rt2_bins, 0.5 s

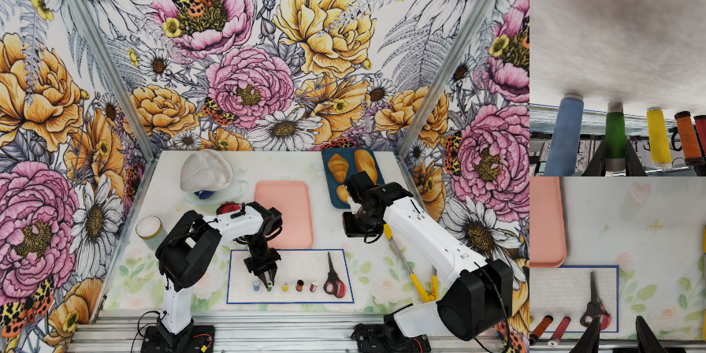R 260 -219 150, 17 0 -99, -1 -100 0, 33. L 144 46 53, -57 -24 -79, 40 -92 -1, 18. Camera -131 53 886, 65 0 -76, 0 -100 -1

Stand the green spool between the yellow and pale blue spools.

0 128 128 128 128 128 128 163 129 128 128 129 127 128 174
